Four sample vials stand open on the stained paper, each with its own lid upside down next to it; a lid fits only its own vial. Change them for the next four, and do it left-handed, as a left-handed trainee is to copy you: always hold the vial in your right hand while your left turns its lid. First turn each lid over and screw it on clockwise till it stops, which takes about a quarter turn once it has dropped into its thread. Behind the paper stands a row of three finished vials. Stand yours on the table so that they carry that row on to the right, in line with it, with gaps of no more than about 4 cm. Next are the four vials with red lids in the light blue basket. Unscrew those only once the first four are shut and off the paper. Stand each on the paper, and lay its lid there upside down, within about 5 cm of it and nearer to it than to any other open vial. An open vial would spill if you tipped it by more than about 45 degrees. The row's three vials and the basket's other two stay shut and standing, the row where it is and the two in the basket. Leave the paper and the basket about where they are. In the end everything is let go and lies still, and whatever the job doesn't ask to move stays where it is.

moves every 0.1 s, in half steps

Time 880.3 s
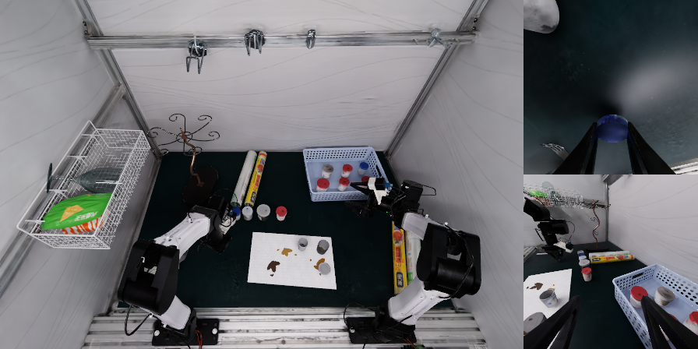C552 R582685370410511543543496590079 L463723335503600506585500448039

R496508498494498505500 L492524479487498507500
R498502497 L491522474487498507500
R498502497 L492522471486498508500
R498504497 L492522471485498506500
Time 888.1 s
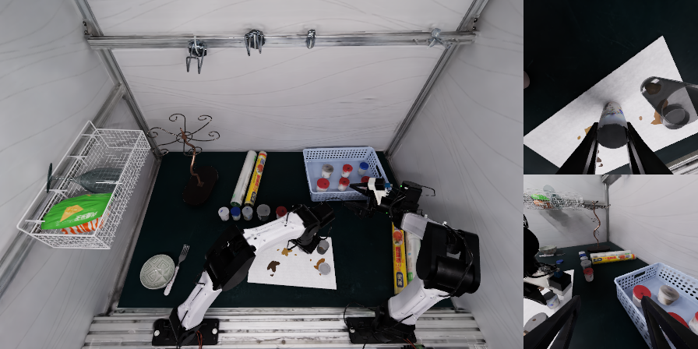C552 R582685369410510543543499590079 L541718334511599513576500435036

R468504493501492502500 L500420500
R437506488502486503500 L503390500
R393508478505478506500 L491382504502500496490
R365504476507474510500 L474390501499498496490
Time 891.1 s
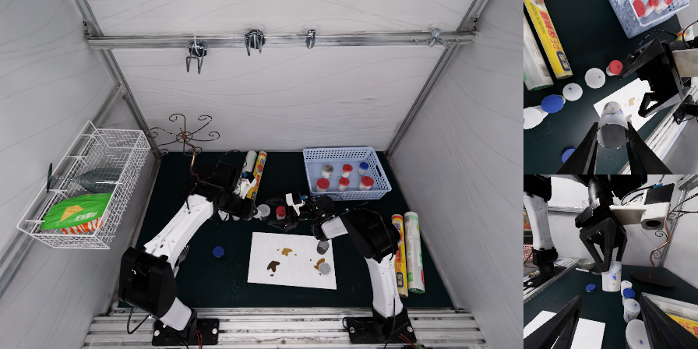C552 R509690354401491493494492600074 L496686352553582523578464449036

hold
L498500501498500501504
L498500501498500501490
R486504501 L498500501498500501493
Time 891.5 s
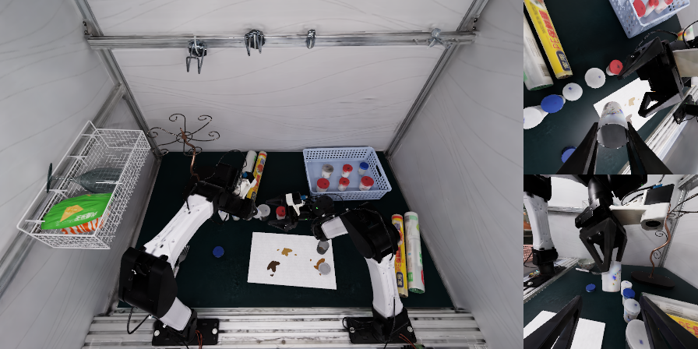C552 R509690354401491493494492600074 L495686352553582523578464449036

R470506499 L500500500498500501493
R453506499 L500500500498500501493
R440506496
R440502499
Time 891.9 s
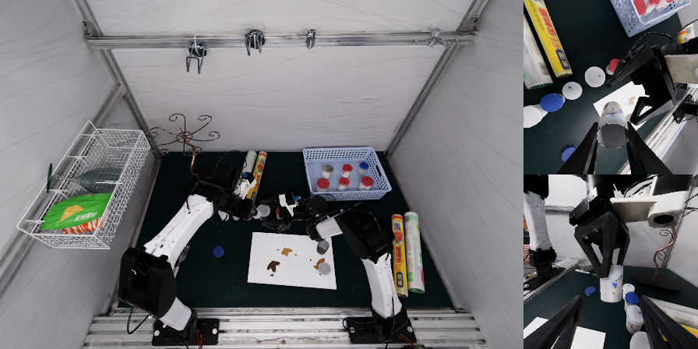C552 R502691353401491492492493599074 L495687351552582522578464450036

R447500501 L501498504
R461500504 L501498504
R472500505 L501500504
R484502504
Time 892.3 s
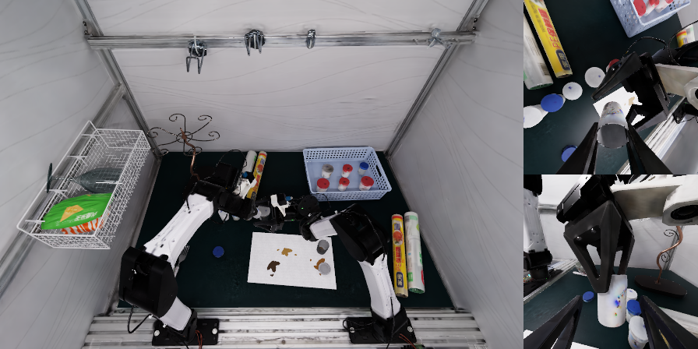C552 R496691353401491492493493599074 L495686352552582522578464450036

R489502505
R492502503
R493502500
R494500499
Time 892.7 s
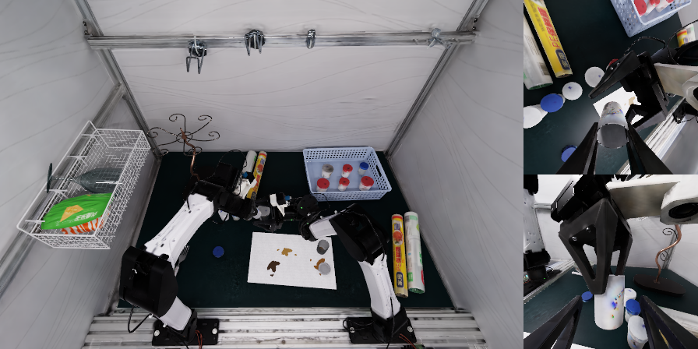C552 R496691354401491493494493600074 L495687352552582522578464450036

R494500499
R494500499
hold
hold
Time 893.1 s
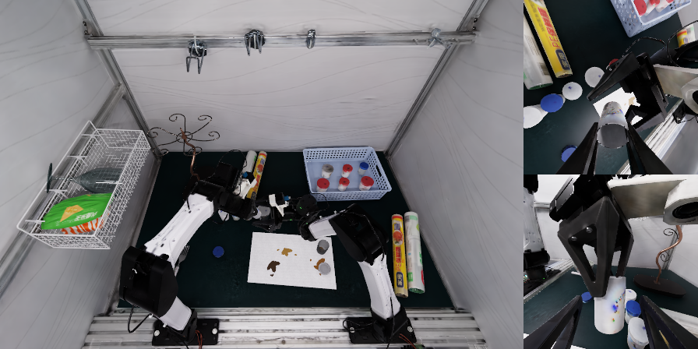C552 R495691354401491493494493600074 L495687352552582522578464450036

hold
hold
R500500500501498502460
R500500500501498502460
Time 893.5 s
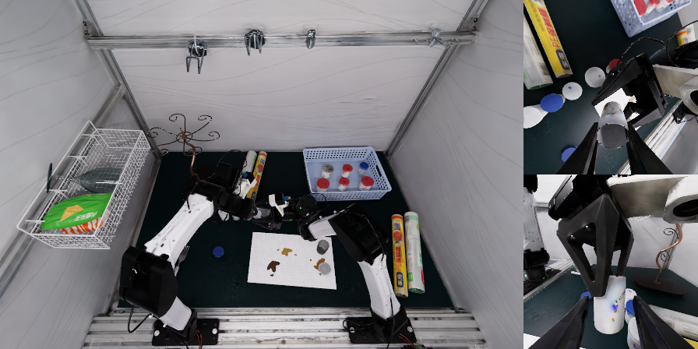C552 R495692354401491493494493600046 L495686352552582522579464450036

R502498499501498502464
R503496498500500500485
R503494498501500502488
R504496499500500500488
R503496500501500502488
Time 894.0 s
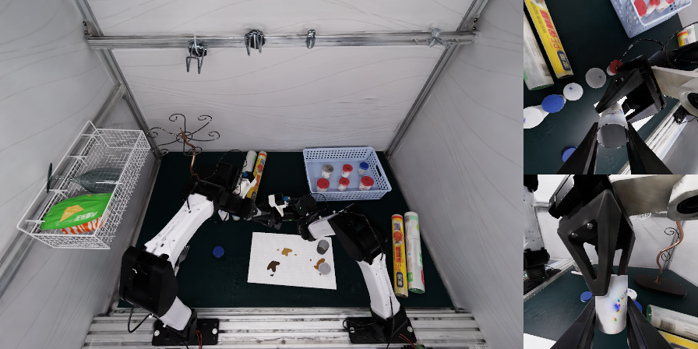C552 R495692354401491493493492599033 L495686352552582523579464449036

R502496499 L500500497500500500540
R502496499 L500500497500500500540
R502496499 L500500497500500500527
hold
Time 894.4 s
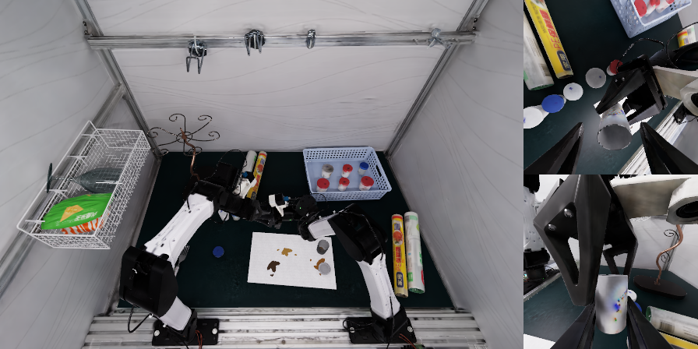C552 R495691354401491493493492599033 L495686352552582523579464449076

hold
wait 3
L493488497
L486476498
L473460490498496501500
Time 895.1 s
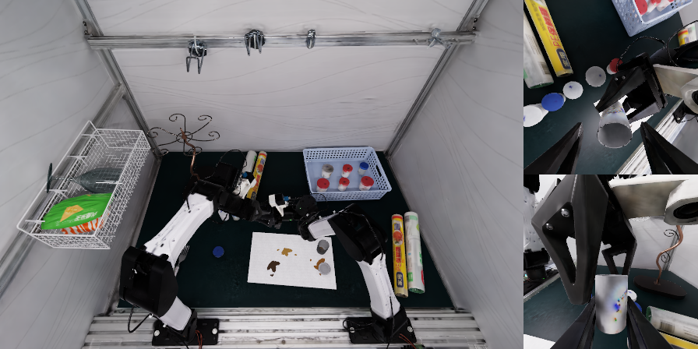C552 R495691354401491493493492599033 L495686352551583522579464450077

L459448488497492502500
L431462466489474508500
L409478442479456515500
L382508418466432525500
